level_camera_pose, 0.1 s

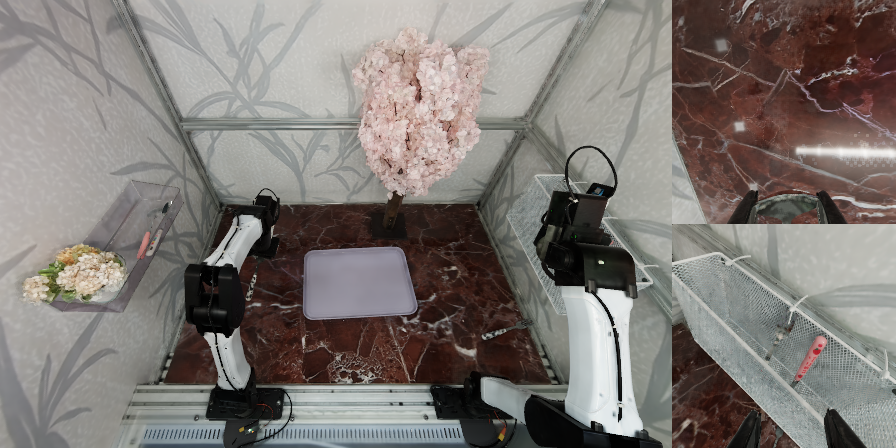R 514 473 353, 76 44 47, 61 -25 -75, 38. L -252 765 501, -23 96 14, 96 25 -11, 37. Camera 890, 0 77 64, 100 1 0
R629618338576544547561475425038 L437691375477596514596525489037

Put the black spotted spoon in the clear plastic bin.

R625621340570547553570465438039 L432674376463588528591541490000
